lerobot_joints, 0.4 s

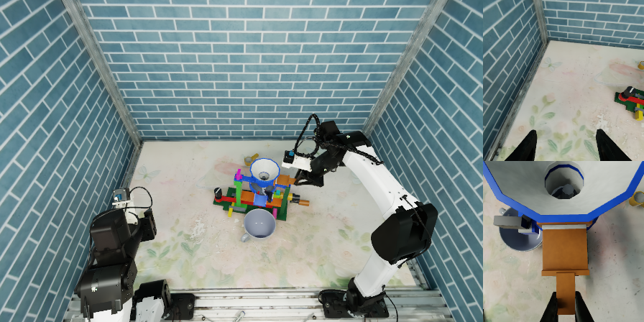R joints 15 101 101 -76 -26 -60, 339 -138 232, 9 49 -87, 98 -19 -1, 16. L joints 10 28 54 -57 -1 -1, 186 341 294, 84 17 -52, 20 -98 0, 59. Camera -126 62 903, 64 -1 -77, -1 -100 1
{"right_j1.pos": 15.0, "right_j2.pos": 101.1, "right_j3.pos": 100.8, "right_j4.pos": -75.8, "right_j5.pos": -26.2, "right_j6.pos": -60.5, "right_grip.pos": 17, "left_j1.pos": 9.7, "left_j2.pos": 28.5, "left_j3.pos": 54.3, "left_j4.pos": -56.9, "left_j5.pos": -1.5, "left_j6.pos": -0.9, "left_grip.pos": 62}

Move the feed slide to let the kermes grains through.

{"right_j1.pos": 15.1, "right_j2.pos": 100.5, "right_j3.pos": 100.1, "right_j4.pos": -75.1, "right_j5.pos": -26.0, "right_j6.pos": -60.0, "right_grip.pos": 31, "left_j1.pos": 9.7, "left_j2.pos": 28.5, "left_j3.pos": 54.3, "left_j4.pos": -56.9, "left_j5.pos": -1.5, "left_j6.pos": -0.9, "left_grip.pos": 63}
